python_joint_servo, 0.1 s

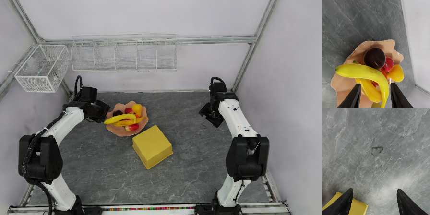R joints 0 101 90 -61 0 43, 396 -307 162, 29 0 -96, -65 -73 -20, 66. L joints -7 103 82 -34 7 -70, 462 226 151, 55 -19 -82, 70 -43 57, 43. Camera -116 -58 892, 63 -1 -77, -2 -100 -1
right.servo_j([0.003, 1.762, 1.564, -1.064, 0.004, 0.742])
right.gripper.move(0.066)
left.servo_j([-0.128, 1.799, 1.431, -0.593, 0.124, -1.215])
left.gripper.move(0.043)

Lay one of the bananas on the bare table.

right.servo_j([0.004, 1.759, 1.563, -1.051, 0.008, 0.745])
left.servo_j([-0.147, 1.931, 1.656, -0.844, 0.193, -1.428])
left.gripper.move(0.042)
